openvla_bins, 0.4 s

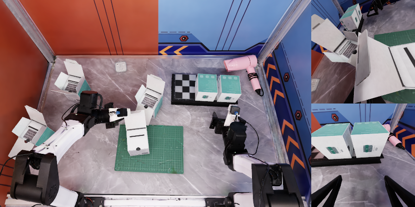R 314 56 949, 9 -63 77, 99 11 -3, 94. L -122 49 903, 80 -1 59, 11 99 -13, 9. Camera 950, -1 -44 -90

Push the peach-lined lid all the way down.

128 128 128 128 128 128 255 133 159 99 102 97 132 24
